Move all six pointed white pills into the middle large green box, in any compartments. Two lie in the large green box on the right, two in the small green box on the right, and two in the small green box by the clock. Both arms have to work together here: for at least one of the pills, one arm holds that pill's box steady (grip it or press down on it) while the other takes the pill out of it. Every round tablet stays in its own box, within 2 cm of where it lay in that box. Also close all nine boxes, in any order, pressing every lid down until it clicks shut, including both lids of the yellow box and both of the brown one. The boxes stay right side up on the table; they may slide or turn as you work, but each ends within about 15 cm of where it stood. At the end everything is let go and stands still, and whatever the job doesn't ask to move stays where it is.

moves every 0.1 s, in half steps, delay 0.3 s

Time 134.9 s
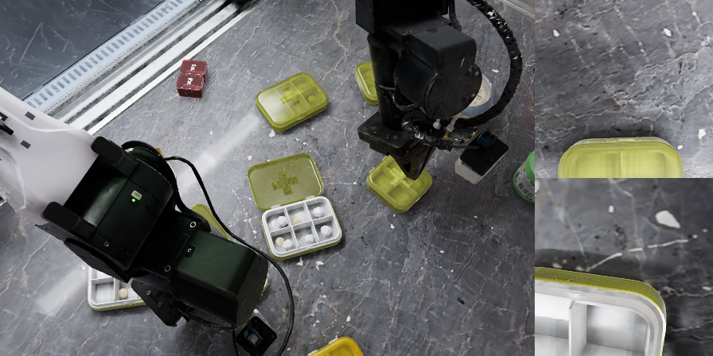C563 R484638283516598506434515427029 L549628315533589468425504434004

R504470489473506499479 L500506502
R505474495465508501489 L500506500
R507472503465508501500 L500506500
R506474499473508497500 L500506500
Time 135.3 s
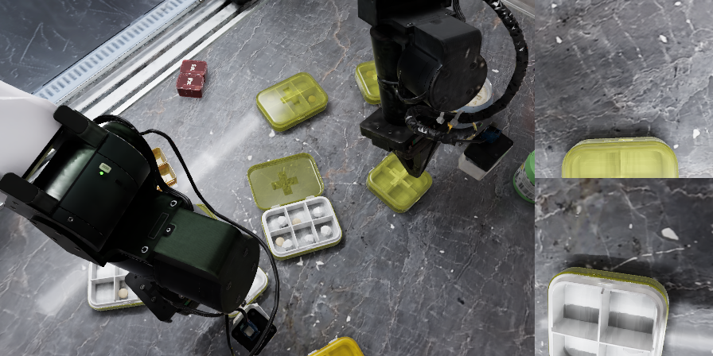C563 R485633282519598498434512426008 L549628315532589468424504435004

R507480493481508496500 L500506500
R504488491485508497500 L500506500
R505494495489506496500 L500506500
R506496501491504496500 L500504500
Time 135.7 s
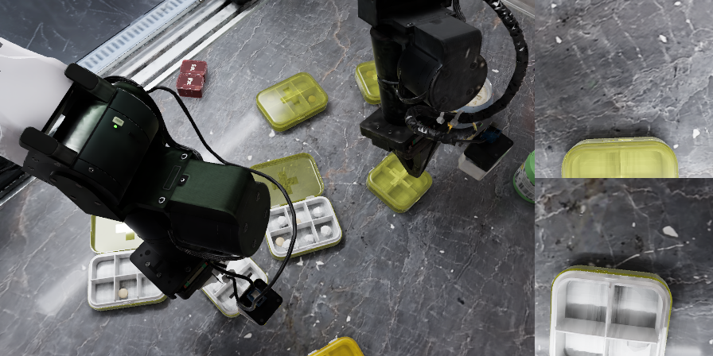C563 R486632283517598488433502426008 L549628315532589468424504435004

R506494499493504495500 L500504500
R505490497493502495500 L500504500
R507486496495502495500 L500504500
R505486497495502495500 L500504500
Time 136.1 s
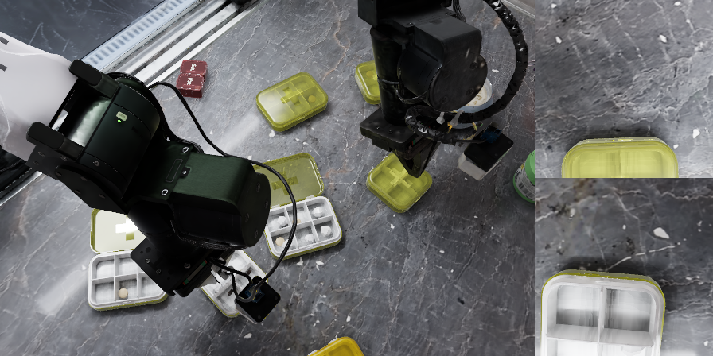C563 R485633284516597484432500427008 L549628315532589468424504435004

R506486499495502495500 L500504500
R506486499497502496500 L500504500
R506486499 L500504500
R505486497 L500504500
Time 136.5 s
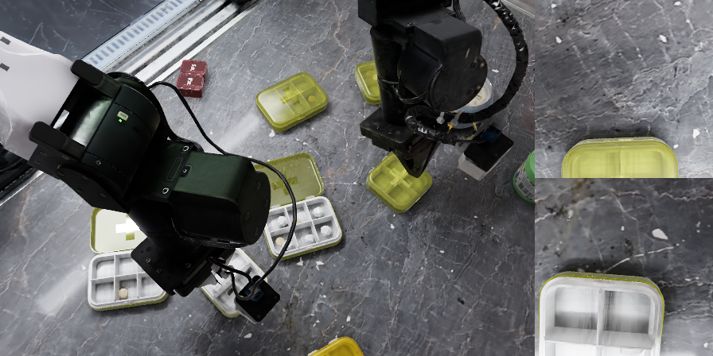C563 R485633283517597483432499427008 L549628315532589468424504435004

R505488497 L500504500
R504490497
R504492499
R504494499
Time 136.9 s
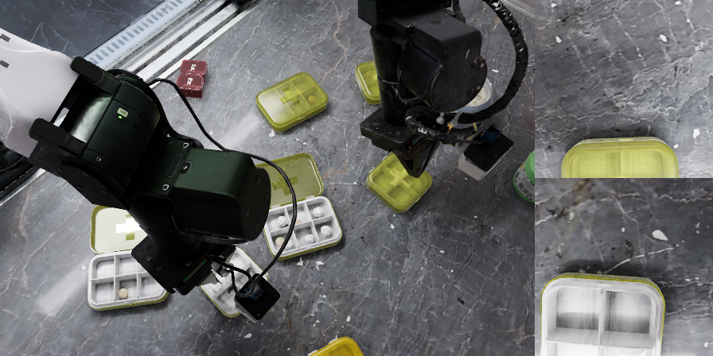C563 R486632283517597482431499427008 L549628315532589469424504435004

R504496499
hold
hold
hold
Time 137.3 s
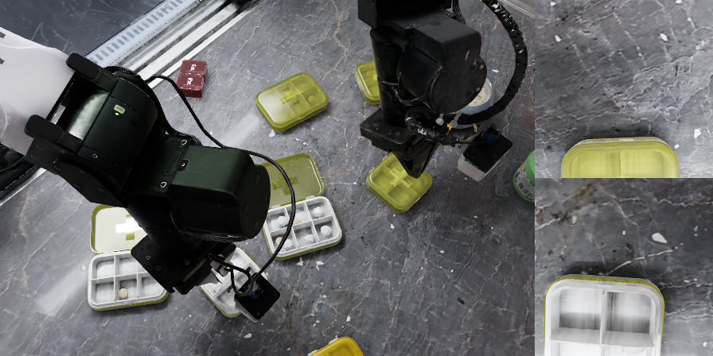C563 R486632283518597482431499428008 L549628315532589469424504435004

hold
hold
hold
R496502501499502506500 L501474514502496500500
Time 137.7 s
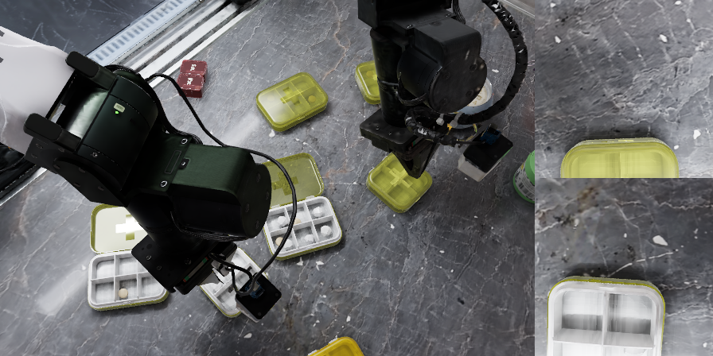C563 R486631283518597482431499428008 L549628315532589468424504435004

R494504501498506513500 L502448528504494501500
R494506501498506513500 L500442531506494501500
R496512503499508516500 L510428549500488500540
R495520503500510520500 L519420563495482497540
R497520505500512520500 L524426579495478497526
R491532504502510520500 L523448593497476496506
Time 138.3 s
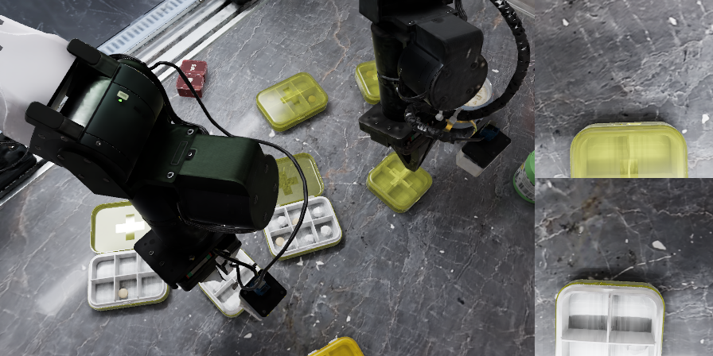C563 R487629283516597480429497429008 L549626318531591472425505434023

R480544504502506522500 L519470600502474498500
R476556503504504522500 L517482605502474500500
R480546504504502518500 L513482571500480498500
R484542503503502516500 L514478571499482496500
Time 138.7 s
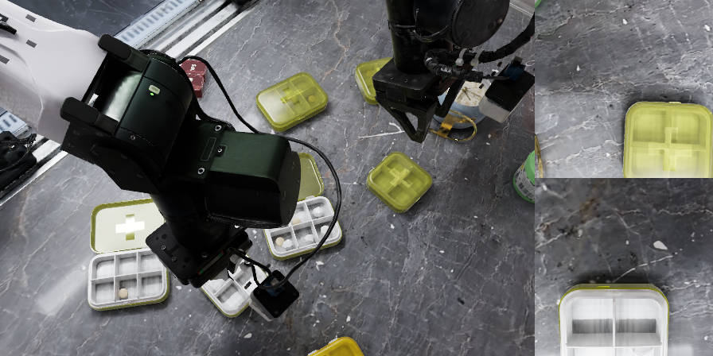C563 R488630283509598480427493432008 L553618331535590473432504426048

R484542503503500516500 L514478577499480496500
R484546503503500516500 L517480594499476496500
R484540503503500514500 L516476570497482496500
R484536503503500514500 L515476562497484496500
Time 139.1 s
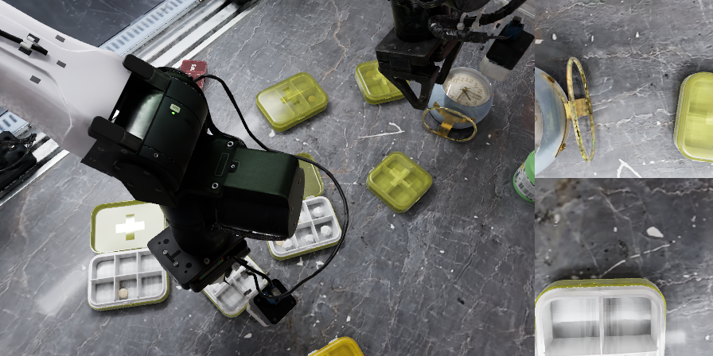C563 R486635284503598481427490433008 L554618342536590477439504421048

R484538503503500514500 L511482563499484496500
R486534503502500512500 L505488554502486498500
R488526502502500510500 L503486536500490498500
R490518502499500506500 L499486516
